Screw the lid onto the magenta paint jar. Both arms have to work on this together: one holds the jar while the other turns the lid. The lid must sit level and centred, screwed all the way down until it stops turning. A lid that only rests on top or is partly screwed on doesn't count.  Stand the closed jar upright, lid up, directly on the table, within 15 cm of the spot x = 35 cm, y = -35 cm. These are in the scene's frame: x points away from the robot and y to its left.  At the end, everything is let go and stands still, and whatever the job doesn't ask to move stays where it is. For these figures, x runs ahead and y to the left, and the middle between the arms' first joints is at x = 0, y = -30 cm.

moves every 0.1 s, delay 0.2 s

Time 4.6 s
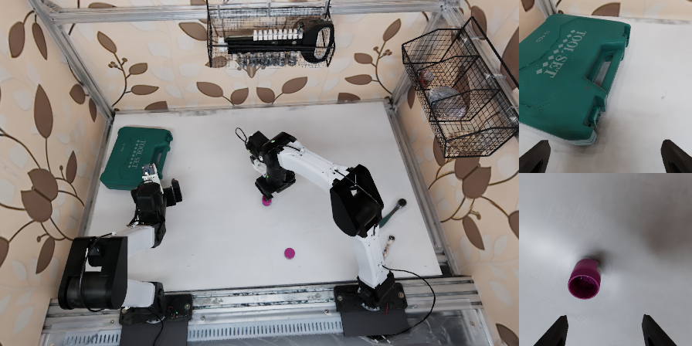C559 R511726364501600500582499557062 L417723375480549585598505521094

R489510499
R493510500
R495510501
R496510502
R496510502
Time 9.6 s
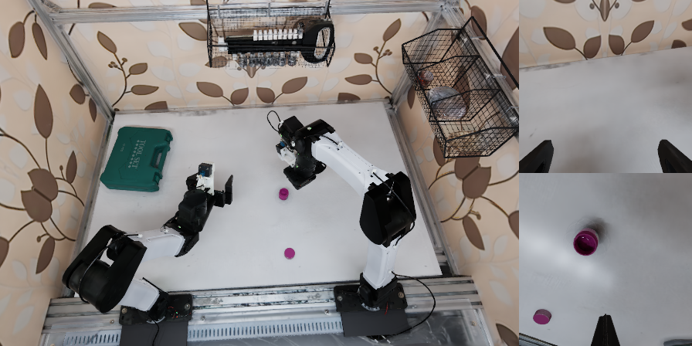C559 R531712365499600502583499555000 L467708375525526593597499474089

R498498505503501501540 L501496499
R493505507503501501540 L501496500
R487515509502501501540 L501496500
R482524511501501501523 L501496500
R480530511500501500516 L501497500
R479531509500501500505 L500498500
R482526508
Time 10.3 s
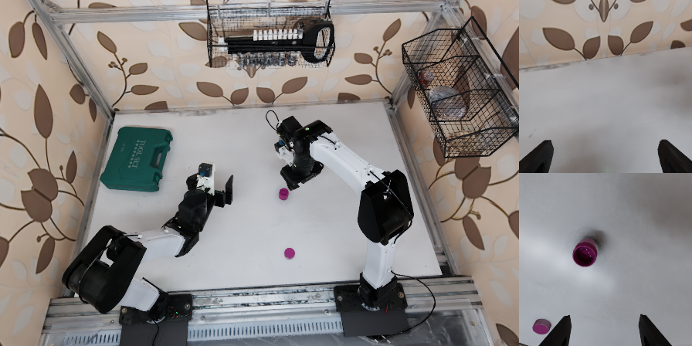C559 R529715367498600504584499554059 L467708374526526593596499474089

R484521508
R487518507
R489517505
R492516504
R494515502
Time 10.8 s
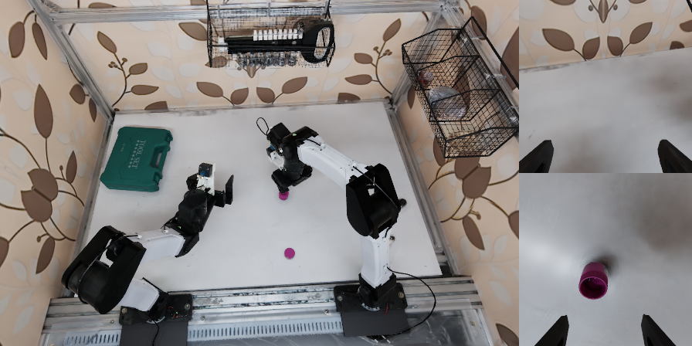C559 R524724370498600504584500554061 L468708374526526593596499474089

R495514501
R495514501
R495513501
R496514500
R496514500
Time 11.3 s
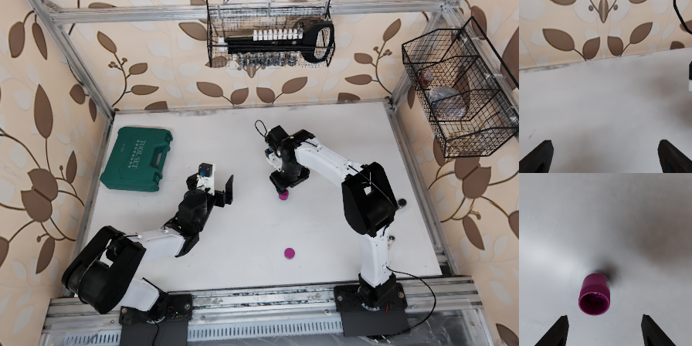C559 R522728371498600504584500554061 L467708374526526593596499474089

R496514499
R496511500
R496508499
R497506499
R497505499
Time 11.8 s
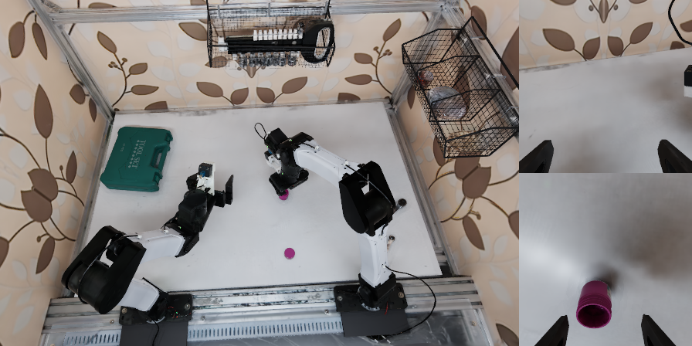C559 R522731371498600504584500554061 L467708374526526593596499474089

R497505499
R497505499
R498505499
R498503499
R500501500
hold
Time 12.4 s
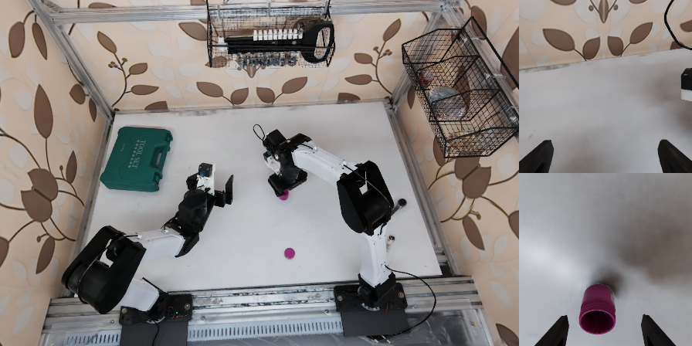C559 R521732371498600504584500554061 L467708374526526593596499474089

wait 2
R500501499
R499503498
R499504497
R498504496
R497503497
R497502497
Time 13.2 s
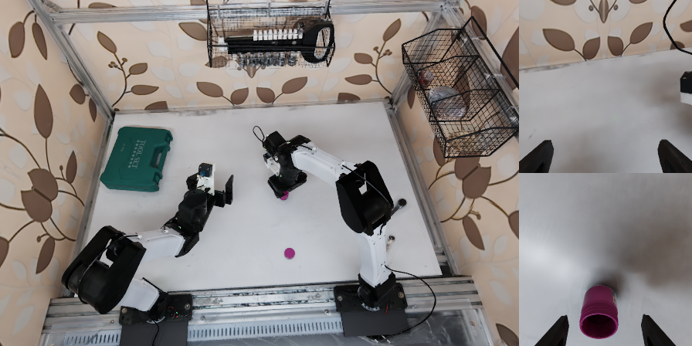C559 R521733370498600503584500554061 L467708374526526593596499474089

R498500499
hold
R499497501
R498497502
R499497501
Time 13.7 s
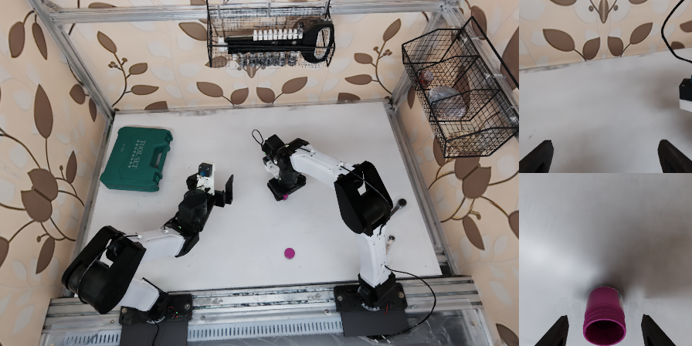C559 R521735368499600503584500554061 L467708374526526593596499474089

R499497501
R499497501
R499497500
R499497500
R499497500
R500497501
R500497501
R500497501
R500497501
R500497501
R500497501
R500497501
R500498501
R500498501
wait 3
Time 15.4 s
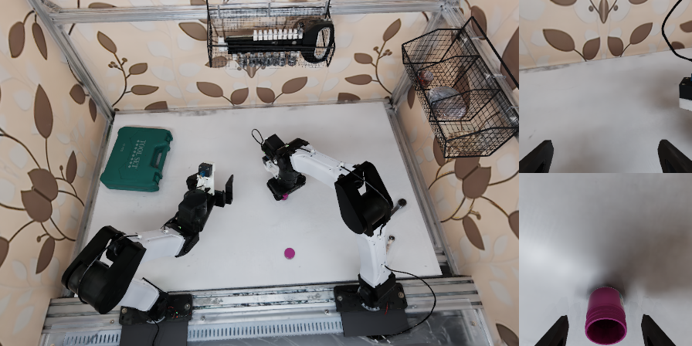C559 R520734369498600504584500554061 L467708374526526593596499474089

hold
R500500500500500500460
R500500500500500500460
R500500500500500500460
R500501500500500500473
R500501500500500500474
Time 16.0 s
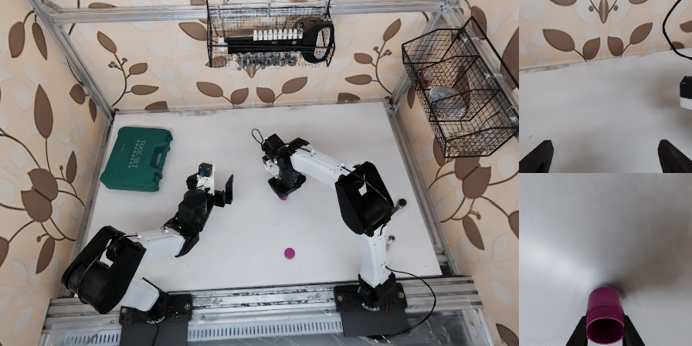C559 R521734369498600504584500554027 L467708374526526593596499474089

R500501500500500500474
L508498499501502499500
L517495499503504499500
L530492498505507498500
L539491498507509498500
R503487500 L543490499508510498500
R506473500 L543488499509510498500
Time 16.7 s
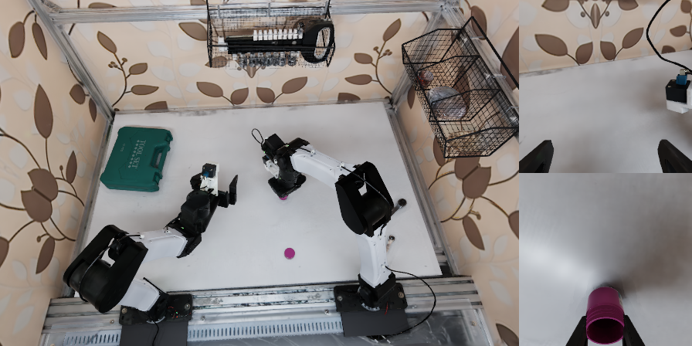C559 R521734369498600504584500554027 L473706373531522593595498469089

R510460500501499501490 L538487500509509498500
R513449500503499501490 L534488499508509498500
R517447498502498501490 L531491499508508499500
R515463497 L523495499506506500500
R521471495499498499490 L527497498506507500500
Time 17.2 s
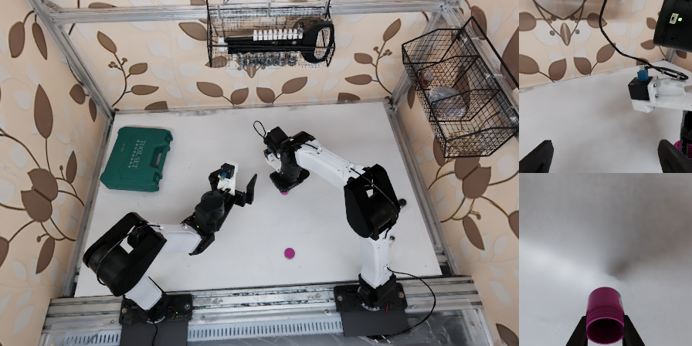C559 R522724369496600507584500553027 L487702373541512590591498458089

R529475493498497499490 L531497496506509499500
R530477493499497499490 L532497496506509499500
R534476494 L538497494507510499500
R536480492499497500490 L541497492508511499500
R540485491498496500490 L546497490509513499500
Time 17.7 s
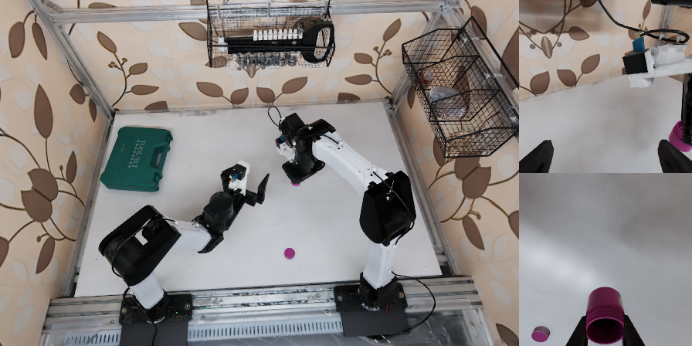C559 R531711370495599510585499553027 L497700373549505587587499451089

R542487490498496500490 L547499489509513499500
R540487490498496501490 L547500488509513499500
R536487490498495501490 L547501486510513499500
R530489491498494501490 L547503484510513499500
R525492491498494501490 L546505484510513499500
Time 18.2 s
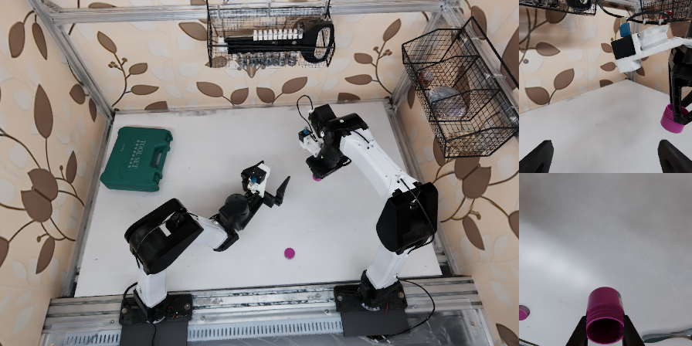C559 R547704370495599512585498552027 L513698371560495580580502440089

R520494491498495501490 L546506483510513499500
R516495491498495502490 L545507483510513499500
R513496492498496502490 L545508482510513499500
R511497493498496502490 L545509482510513500500
R509498493497497501490 L546510483510514500500
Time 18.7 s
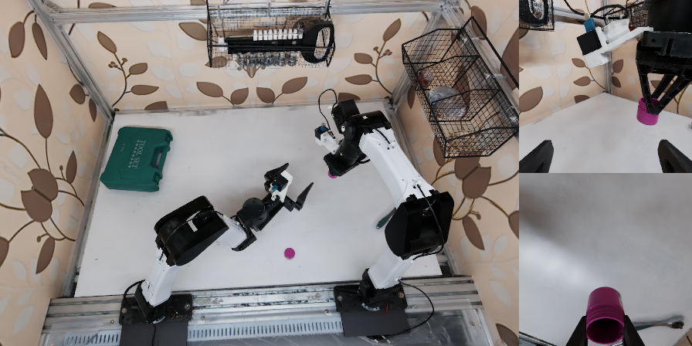C559 R557700369495599513584498554027 L531697366570483569571506429089

R507498494497497501490 L546511485510514500500
R506498494498497502490 L544512491508511500500
R506497495499497502490 L541514495507509501500
R507495496499497502490 L535515500505506502500
R506496496499498502490 L530517503503504502500
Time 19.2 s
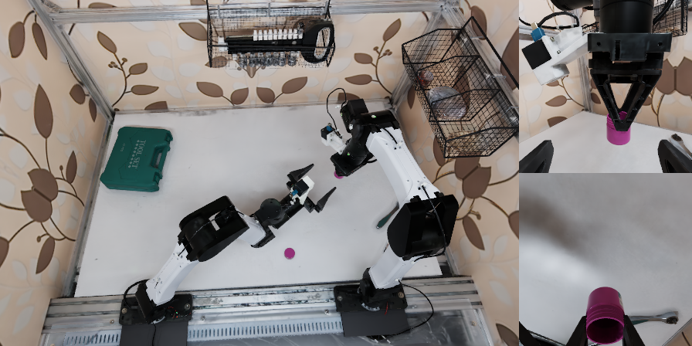C559 R561699368494599512584498555027 L547696364578471556561512421089

R504497496498498502490 L525521505501503504500
R501497497499498502490 L523524506500503505500
R499497498499498502490 L521526505499503506500
R498497498 L519526505499502506500
R498497498 L517527504499502506500
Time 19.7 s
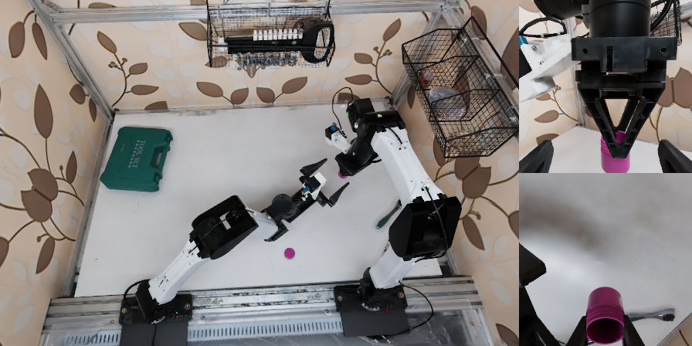C559 R564698368494599512583498555027 L556694366578464552559513420089

R498497499 L516527504499502507500
R498497499 L515527504499502507471
R499497500 L514527504498502507471
L514527504499502506484
L514527505499502506500
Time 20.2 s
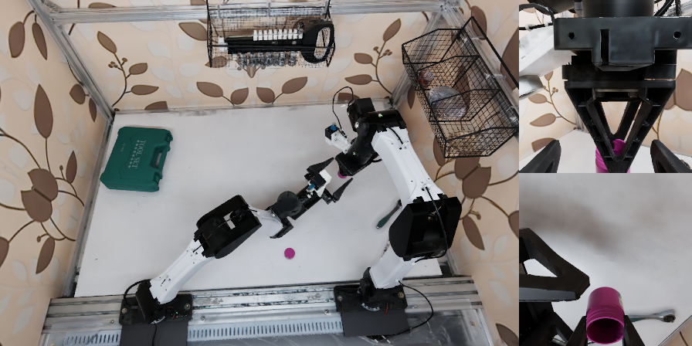C559 R563698368493599512583500556027 L560694368578463551559513420069

L513528503498502506500
L510528502498501507500
L508527501498501507500
L507526501498501507500
L507526501498501507500
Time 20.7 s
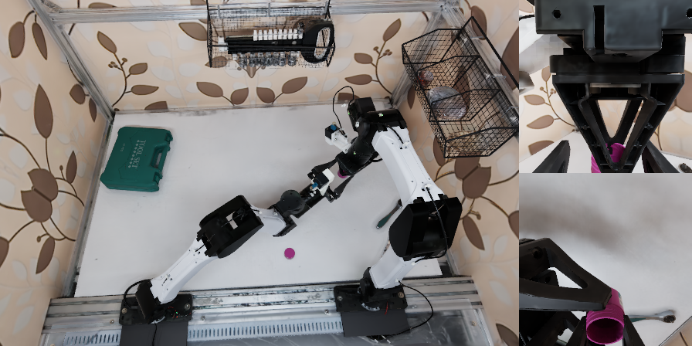C559 R563697368492599511582500557027 L562694369578462550558513420061

L507525501498501507500
L506523501498501506500
L504516500499501504500
L502506500
L500498499
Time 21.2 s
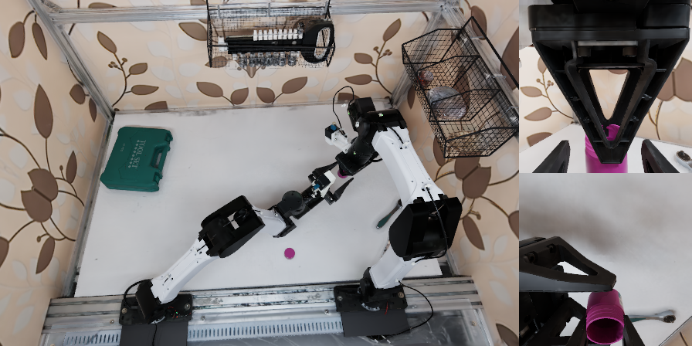C559 R563697368492599511582500557027 L563700370580467551557514419061

L500495499
L499496499
L499496500
L499496500
L499496500
L499496500
L499496500
L499496499
L499497499
L499497500
L500498500
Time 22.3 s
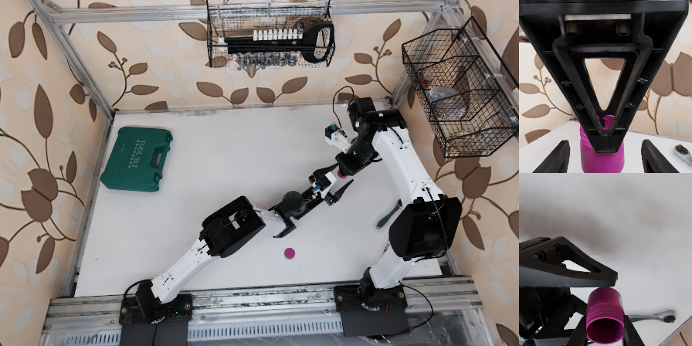C559 R563697368492599511582500557027 L564701370580468550557515419061

hold
hold
L500499500500500500460
L500499501500500500460
L500499501500500500460
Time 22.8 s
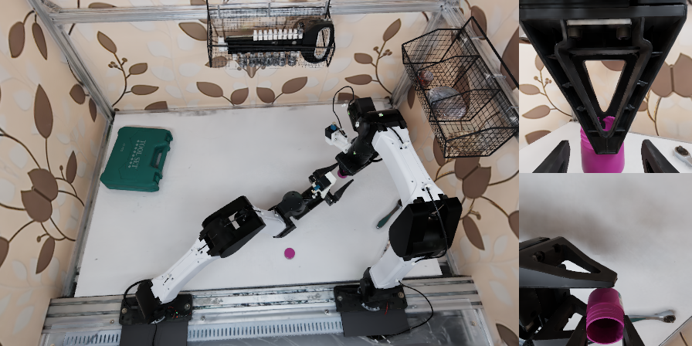C559 R563697368492599511582500557027 L564701370580468550557515419052

L500499500500500500470
L500499499500500500470
L500499499500500500470
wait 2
R500501500500500500534
R500501500500500500534
R500501500500500500528
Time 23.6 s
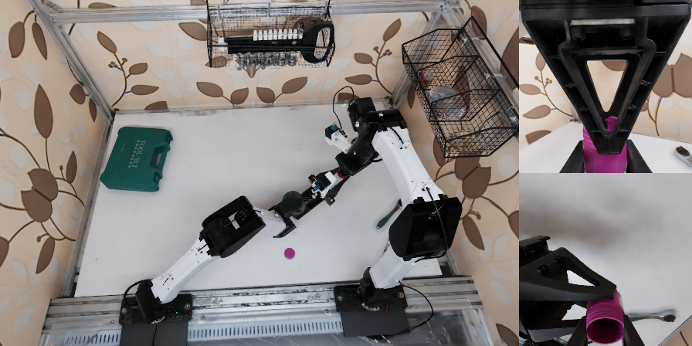C559 R563697368492599511583500556029 L564701370580468550557515419032

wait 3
R505495492 L495499508500499500490
R509488485 L491499515500497500490
R515490473 L484499525500495500490
R518495464 L477499535500493500490
R505506459498493499500 L472499541500491500490
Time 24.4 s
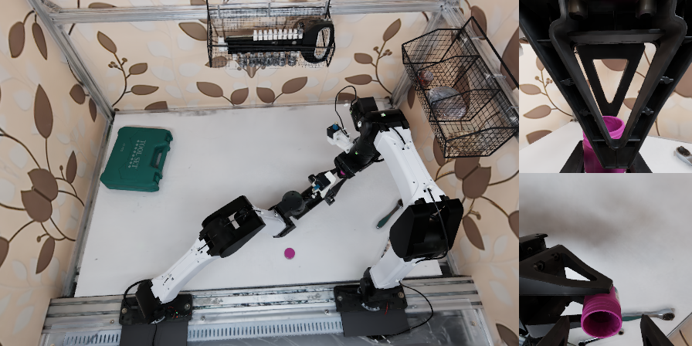C559 R565696367492599512583499555059 L563701371580468551557515420032

R491513462498488499500 L471499541500491500490
R477519469497484498500 L472499537500492500490
R470520475499482498500 L472499534500492500490
R469519480500482498500 L473498532500493500490
R470518481501483498500 L472498530500493500490
